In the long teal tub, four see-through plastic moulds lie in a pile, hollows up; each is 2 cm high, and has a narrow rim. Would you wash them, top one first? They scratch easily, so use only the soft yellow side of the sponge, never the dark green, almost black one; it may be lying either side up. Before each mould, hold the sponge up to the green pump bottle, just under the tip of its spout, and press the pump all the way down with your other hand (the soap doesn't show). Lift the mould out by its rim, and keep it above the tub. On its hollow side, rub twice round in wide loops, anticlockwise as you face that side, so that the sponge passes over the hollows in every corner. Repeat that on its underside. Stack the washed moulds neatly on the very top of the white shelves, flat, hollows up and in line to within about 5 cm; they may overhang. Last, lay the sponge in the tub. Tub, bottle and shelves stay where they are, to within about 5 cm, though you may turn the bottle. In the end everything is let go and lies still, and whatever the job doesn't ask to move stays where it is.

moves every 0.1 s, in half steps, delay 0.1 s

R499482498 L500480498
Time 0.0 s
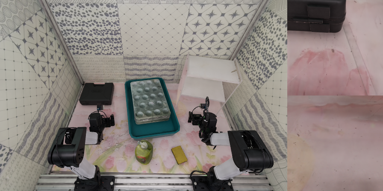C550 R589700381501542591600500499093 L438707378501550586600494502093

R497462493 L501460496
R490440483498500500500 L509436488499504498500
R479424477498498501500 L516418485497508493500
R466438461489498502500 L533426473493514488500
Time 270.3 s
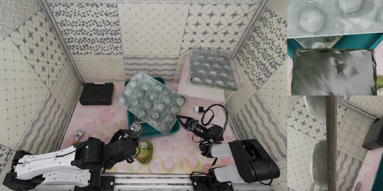C550 R546665352417484553510590543004 L489653320537557574579522443051

R500504500571516453497 L493448513509488480500
R500504500595520438497 L495450511509490480500
R500504500612524426498 L495448511511490480500
R500504500622526420498 L497450512510492482500
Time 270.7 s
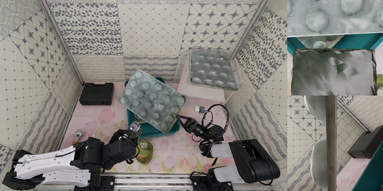C550 R546665352417484553530567568004 L489652320536557574580522445051

R500506500625528416498 L498456510508492483500
R500506500627528415498 L500470508505494487500
R500508502627528415498 L503486505504496493500
R501510502625528414497 L504496501
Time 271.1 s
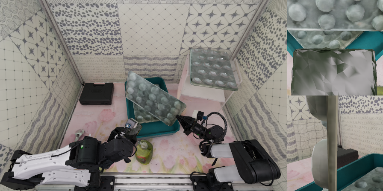C550 R546664352417483553554499584004 L488646321537551577584518448051

R501512502625528414497
R500514502625528416497
R500514502623528416497
R500514502623528416497
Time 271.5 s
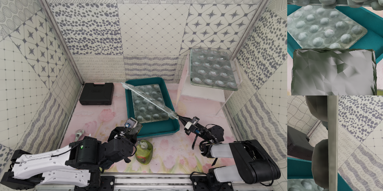C550 R546664352417483553548431553004 L488646322537550578584517449051

R500514502608526425497
R500514502591522435497
R501514502557514458497
R501516502531508474497
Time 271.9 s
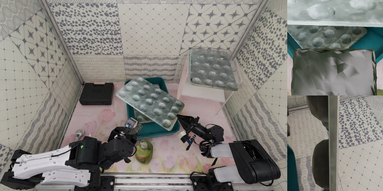C550 R546664352417483553522402502004 L488646322537550578584517449051

R501514502511504488497
R501514502501502494497
R501514502
R501516504494502499497
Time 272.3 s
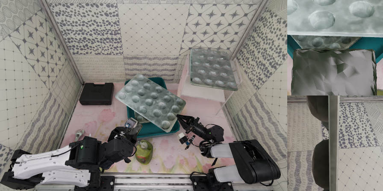C550 R546664352417483553514402490004 L488646322537550578584517449051

R501514502494500499497
R501514502492500498497
R501512502494500501497
R500512500494500501497
